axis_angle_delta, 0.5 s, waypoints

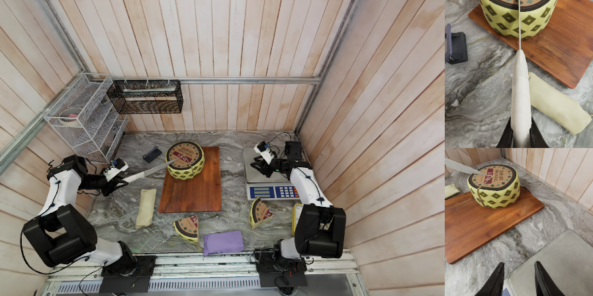R 367 -225 197, 50 71 -50, 82 -58 -1, 31. L 294 352 167, 40 -50 -77, -78 -62 0, 16. Camera -114 -66 890, 63 -2 -77, -2 -100 0

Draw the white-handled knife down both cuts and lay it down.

right position: 0.0 0.0 0.0; rotation: 0.25 -0.20 0.95 0.4; gripper: 3.0
left position: 0.0 0.1 -1.6; rotation: -0.78 -0.63 0.03 2.8; gripper: 0.0
